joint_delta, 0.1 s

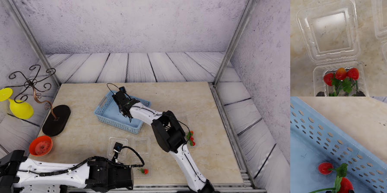R joints 43 137 111 -26 27 12, 501 33 77, 73 1 -68, 23 -94 23, 15. L joints -84 80 52 -56 -39 -64, 131 77 111, 63 -1 -78, -25 -95 -19, 31. Camera -131 -67 874, 66 0 -75, 0 -100 -1

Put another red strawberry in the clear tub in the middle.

R506438492465508509497 L455489541378489423501
